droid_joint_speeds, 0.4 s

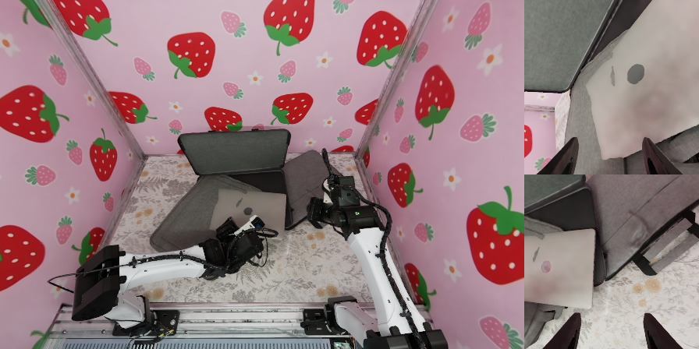R joints 6 65 66 -56 -7 19, 287 -257 220, 56 19 -81, -10 -95 -29, 60. L joints -67 95 61 -24 -56 4, 273 22 145, 88 5 -48, -37 -56 -74, 59. Camera -92 -88 879, 63 1 -78, 0 -100 -2

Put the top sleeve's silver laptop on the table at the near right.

[0.39, 0.02, -0.30, 0.31, 0.03, 0.41, 0.36, 0.18, -0.13, -0.01, -0.11, 0.32, -0.27, 0.35]
